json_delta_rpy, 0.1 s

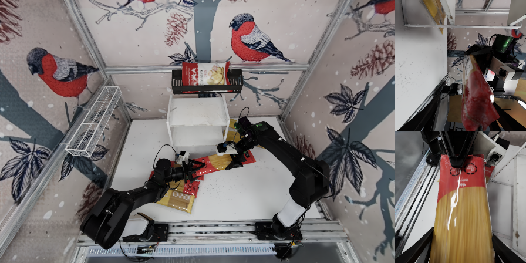R 266 -67 209, -17 62 -77, 97 26 -1, 80. L 230 43 199, 23 -97 -8, 5 -7 100, 72. Camera -118 58 900, 64 0 -77, -1 -100 -1

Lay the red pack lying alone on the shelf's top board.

{"right": {"grip": 0.42}, "left": {"position": {"x": 0.0, "y": -1.9, "z": -0.6}, "rotation": {"roll": 0.3, "pitch": 0.1, "yaw": -0.2}}}
